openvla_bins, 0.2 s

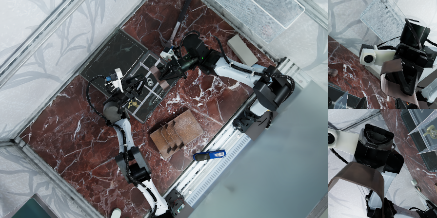R -7 -125 972, -84 51 18, 38 33 87, 3. L -89 -127 984, 76 -65 -8, 38 54 -76, 30. Camera 1157, 0 -7 -100

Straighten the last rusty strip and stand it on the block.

128 128 127 128 128 128 0 133 122 122 133 133 137 82
